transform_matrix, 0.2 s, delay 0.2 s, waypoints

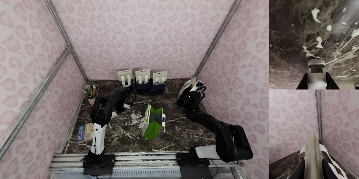R 419 -360 256, 88 -47 -3, -47 -87 -10, 29. L 341 213 34, -15 31 -94, -90 -43 1, 30. Camera -103 70 877, 63 0 -77, -2 -100 -1
right matrix: -0.024 -0.475 0.880 0.419 -0.106 -0.874 -0.474 -0.360 0.994 -0.104 -0.029 0.256; gripper: 0.029
left matrix: 0.400 -0.904 -0.153 0.341 -0.851 -0.428 0.305 0.213 -0.341 0.009 -0.940 0.034; gripper: 0.030

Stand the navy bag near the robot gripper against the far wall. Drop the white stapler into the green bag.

right matrix: -0.021 -0.477 0.879 0.419 -0.104 -0.873 -0.476 -0.361 0.994 -0.101 -0.032 0.277; gripper: 0.000
left matrix: 0.409 -0.898 -0.160 0.339 -0.847 -0.439 0.300 0.217 -0.340 0.013 -0.940 0.061; gripper: 0.000
